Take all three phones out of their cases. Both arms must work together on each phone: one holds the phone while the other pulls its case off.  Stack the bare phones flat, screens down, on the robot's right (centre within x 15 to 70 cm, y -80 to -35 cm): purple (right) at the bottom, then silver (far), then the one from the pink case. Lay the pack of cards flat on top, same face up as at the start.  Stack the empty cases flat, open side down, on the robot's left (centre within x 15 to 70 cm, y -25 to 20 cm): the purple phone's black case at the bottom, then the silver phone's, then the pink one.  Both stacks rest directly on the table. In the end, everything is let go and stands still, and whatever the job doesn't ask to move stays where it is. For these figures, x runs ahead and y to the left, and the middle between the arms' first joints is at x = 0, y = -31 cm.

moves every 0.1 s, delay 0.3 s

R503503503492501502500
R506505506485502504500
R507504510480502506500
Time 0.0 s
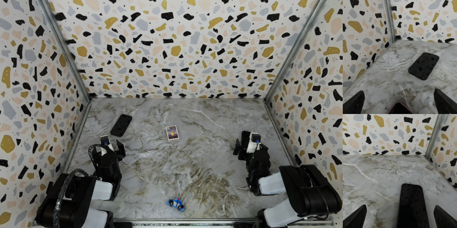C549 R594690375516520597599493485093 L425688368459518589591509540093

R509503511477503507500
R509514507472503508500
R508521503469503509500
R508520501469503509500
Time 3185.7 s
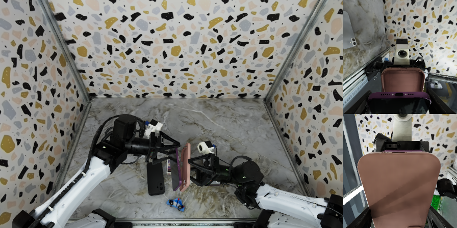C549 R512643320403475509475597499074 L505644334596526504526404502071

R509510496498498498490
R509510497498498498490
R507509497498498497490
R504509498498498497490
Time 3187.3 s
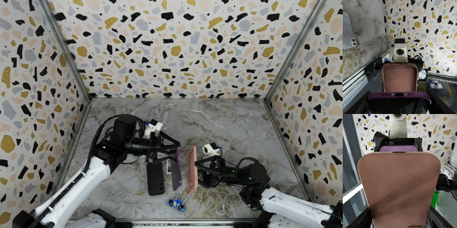C549 R518646319403477507477597498074 L505644334596526504526404502071

hold
hold
hold
L489500511500495500490
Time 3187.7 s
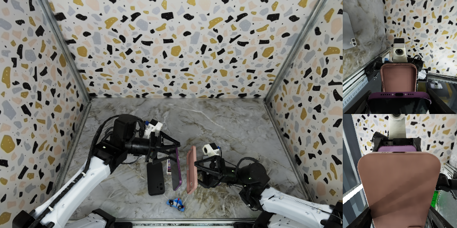C549 R517647319403478507478597497074 L505644334596526504526404502071

L479500523500490500490
L476500526500488500490
R495505502501500494490 L472500526500487500490
R491512504501499488490 L471499525500487500490
R489512505502499486490 L472500524500488499490
R488510505504498484490 L470499522500488499490
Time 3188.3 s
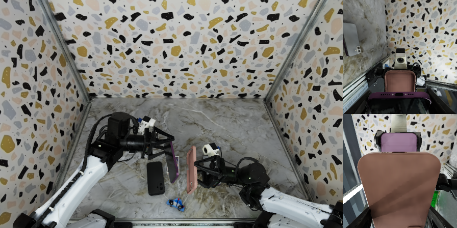C549 R517647319403478507478598497074 L500644341596526514526403504071

R487513505505498482490 L468500522500487499490
R488513503504497483490 L470500519499488499490
R487516503504497482490 L469500518499488499490
R487521503503497480490 L467500517499488499490
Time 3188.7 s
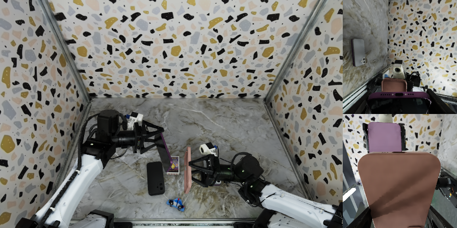C549 R514652322400493507492600495074 L490643349592526529524403508071

R487520502503497481490 L469500516499489499490
R487519502503497480490 L467500514499488499490
R487520503503497480490 L465500514499488499490
R489518504503498481490 L467500513499488499490
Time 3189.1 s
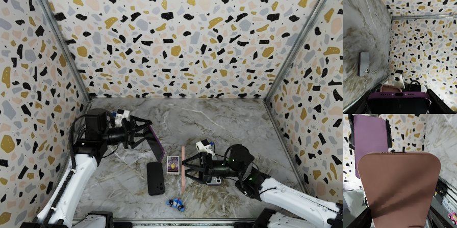C549 R510656324401510505510599497074 L479643357587525543523403511071

R489519504504497481490 L465500511499488499490
R489520503504497480490 L464501509499488499490
R490517503504497482490 L465500508499488499490
R490517503504497481490 L464501506499488499490
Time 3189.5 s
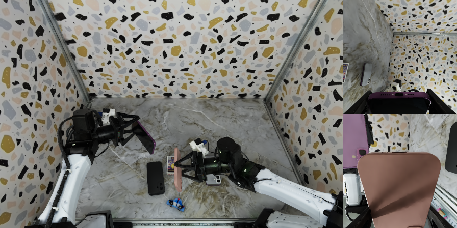C549 R506662326404529503529596497074 L467643362580525555520403515071

R491518504504498480490 L463501505499487499490
R491515503504497482490 L465501504499488499490
R491517503504497481490 L464501502499488499490
R491518504503497480490 L462501500499487499490
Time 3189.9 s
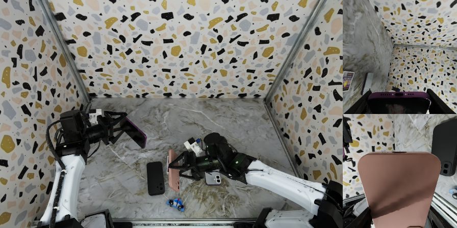C549 R503668328411547501547589499074 L454643366570525566518403518071

R492516503503497481490 L464501500499488499490
R492516503503497481490 L463501498499488499490
R493517502503497480490 L462501496499487499490
R493515502503497481490 L465501496499488499490
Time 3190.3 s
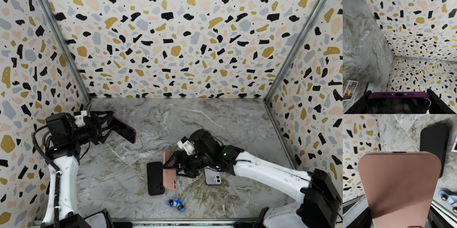C549 R498673330422562500562578501074 L441643367559525577514403520071

R494517502503497480490 L464501494499488498490
R495519502502497479490 L463501492500487498490
R496517502502497480490 L465501492500488498490
R495519502502497478490 L480501494500493499490
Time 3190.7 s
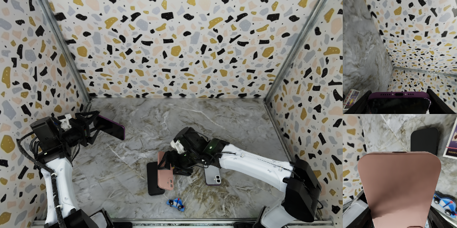C549 R494678332434575499575566504074 L428643367547524585511403522071

R495522502502497475490 L494502497
R493524503502496472490 L501502498
R494526503501496470490 L502502499
R499527502501497468490 L502502499
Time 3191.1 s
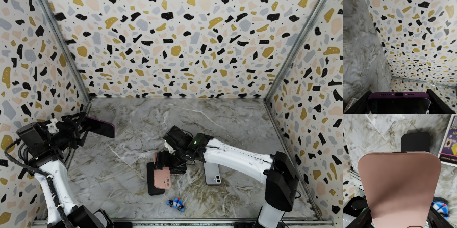C549 R490684335449586500586551506074 L418643365536524590508403523071

R502527501501497467490 L502502499
R506530499500497468490 L501502498
R510532496500497470490 L501502498
R517526493499497475490 L502502499
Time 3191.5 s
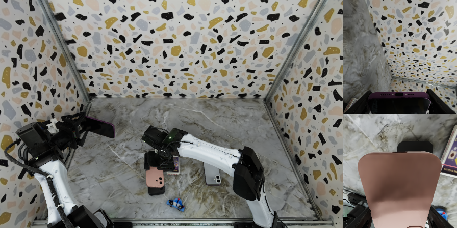C549 R482691338470595500595530510074 L417643365536524590508403523071

R521522491499498481490 L502502499
R520517491499499487490 L502502499
R516515492499499491490 L502502499
R513514493499499492490 L502502499
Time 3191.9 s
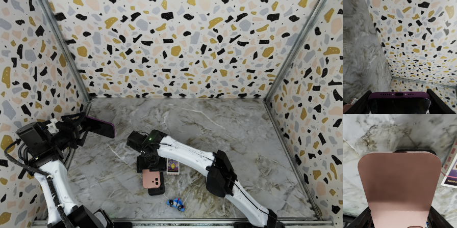C549 R478701340491600501599509512074 L417643365536524590508403523071

R509511494500499494490
R507510494500499495490
R508513494500499495490
R509513493499499495490
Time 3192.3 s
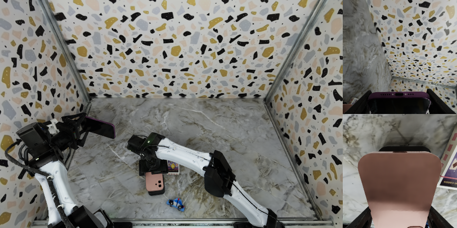C549 R481706339496600500599504512074 L418643365536524590507403523071

R508512494500499495490
R507509494500499496490
R507506494500499496490
R508504493500499495490
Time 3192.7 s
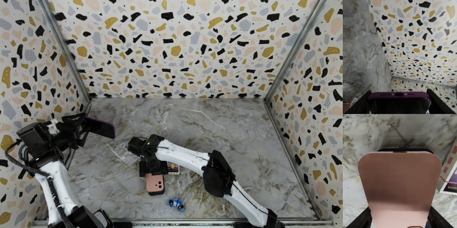C549 R481709340497600500599503512074 L418643365536524590507403523071

R508501493500499496490
R508501493500499495490
R509500493500499495490
R508499493500499495490
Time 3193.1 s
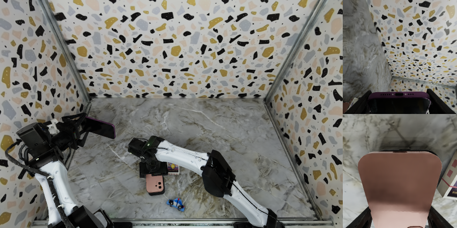C549 R481711340497600500599503512074 L418643365537524590507403523071

R507499494499499496490
R507499495499499497490
R506499497
R504499499
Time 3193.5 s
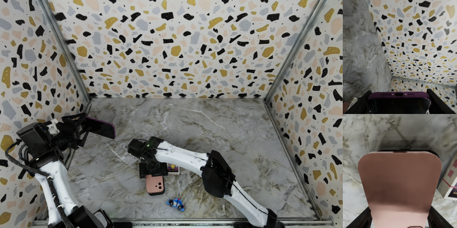C549 R481712339498600501599502512074 L418643365537524590507403523071

R502497499
R500497500
R499497500
R499497500
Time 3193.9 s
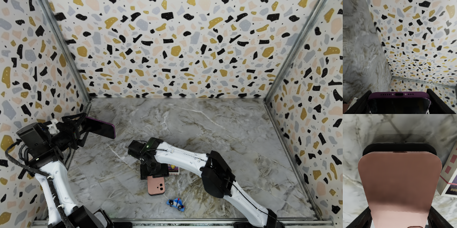C549 R483712338501600500599499513074 L418643365537524590507403523071

R499497500
R499497500
R499497500
R499497500
R499497501
R499497500
R499497503
R498497506
R498500506
R496501504
R497505504
R497507504
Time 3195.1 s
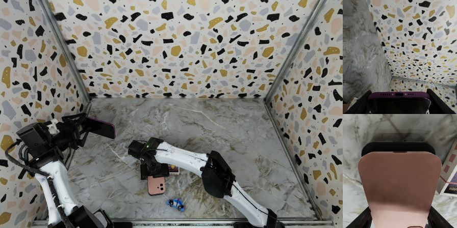C549 R483712338501600500599499513074 L418643365537524590507403523071

R497507504
R497507504
R497507504
R497507504
R497507504
R497506503
R498506503
R499506502
R499506502
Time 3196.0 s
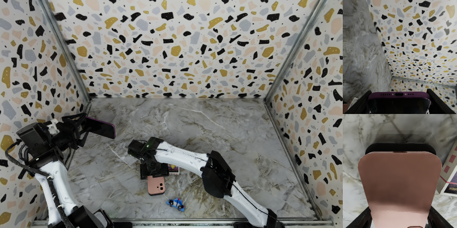C549 R483711338500600500599500514074 L418643365537524590507403523071

R500506502
R501505501
R501504500
R501502500
hold
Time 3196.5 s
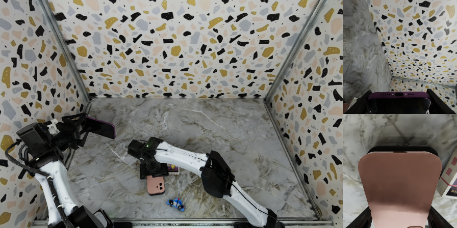C549 R482712339500600500599500514074 L418643365537524590507403523071

hold
hold
R500501499500500500514
R500501499500500500512
R500501499500500499509
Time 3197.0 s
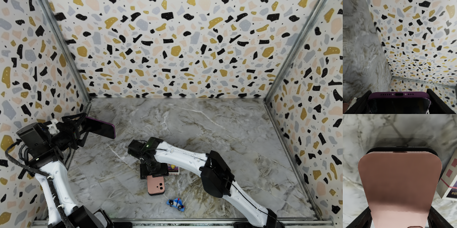C549 R482713339500600500599500514074 L418643365537524590507403523071

hold
hold
hold
R500498500
